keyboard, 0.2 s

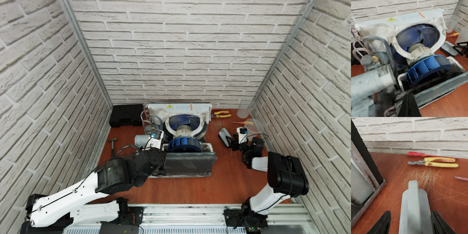R 370 767 508, -36 30 89, 93 11 34, 52. L -55 531 296, 30 48 83, 94 1 -34, 0. Camera 861, 1 75 66, 100 -2 0

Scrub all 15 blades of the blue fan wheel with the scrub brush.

R> d10 r30 s23
